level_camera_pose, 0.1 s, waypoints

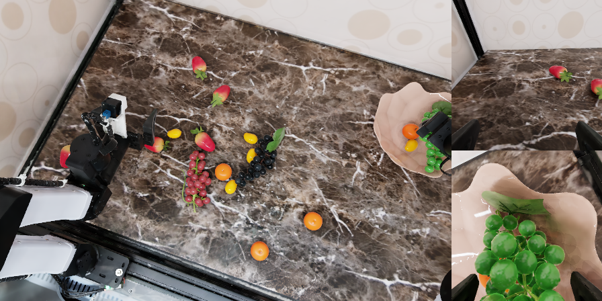R 538 682 240, 24 83 50, 77 15 -62, 93. L -219 642 295, 25 23 94, 96 7 -27, 94. Camera 748, 0 96 28, 100 0 0
R635671310524583550577515438093 L445660324525523594596507473094

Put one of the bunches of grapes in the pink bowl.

R634672311525583549577514437093
